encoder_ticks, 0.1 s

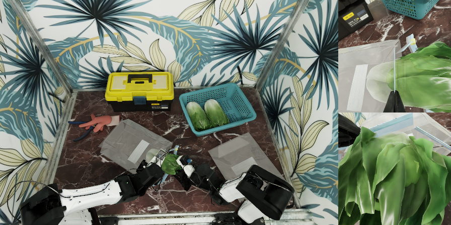R joints 45 89 9 53 -13 10, 206 -41 56, 45 78 -44, 76 -59 -27, 24. L joints -64 76 36 -3 -32 -10, 231 40 119, 73 -31 -60, -53 -82 -22, 1. Camera -97 2 996, 56 -2 -83, -3 -100 1
2562,3059,2155,2649,1904,2166,24,1319,2917,2454,2013,1684,1930,1

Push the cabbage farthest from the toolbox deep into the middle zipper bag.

2574,3206,2222,2833,1936,2165,24,1319,2917,2453,2010,1694,1929,0
